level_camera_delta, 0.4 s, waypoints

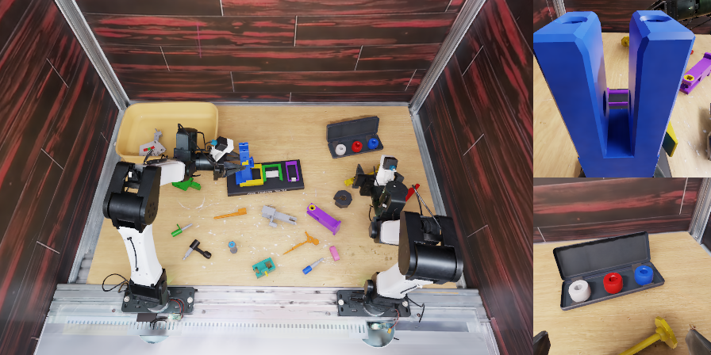R 330 870 517, 4 23 97, 100 8 -6, 95. L -89 869 542, 97 23 11, 11 0 -99, 34. Camera 981, -1 87 49, 100 1 0

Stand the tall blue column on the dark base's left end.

R500500500 L512500500499500499466
